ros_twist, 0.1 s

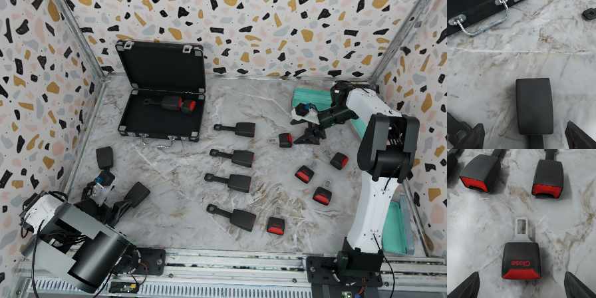R 431 -196 65, -4 74 -67, 100 6 0, 75. L 172 355 72, 65 -44 -62, -58 -81 -3, 73. Camera -94 32 823, 51 2 -86, 5 -100 0

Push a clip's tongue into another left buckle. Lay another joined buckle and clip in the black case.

right_twist: {linear: {x: 0.000, y: 0.000, z: 0.000}, angular: {x: 0.00, y: 0.00, z: 0.00}}
right_gripper: {position: 0.076}
left_twist: {linear: {x: -0.003, y: -0.003, z: 0.000}, angular: {x: 0.00, y: 0.03, z: 0.00}}
left_gripper: {position: 0.076}
